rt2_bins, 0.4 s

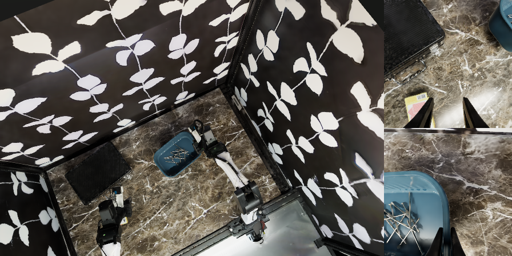R 489 -273 101, 51 23 -82, 17 -97 -17, 7. L 393 167 157, 45 -33 -83, -46 -88 10, 42. Camera 266 -115 1415, 22 -13 -97, -49 -87 1

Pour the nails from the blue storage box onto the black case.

0 119 166 127 128 129 156 255 141 99 128 120 126 106 143
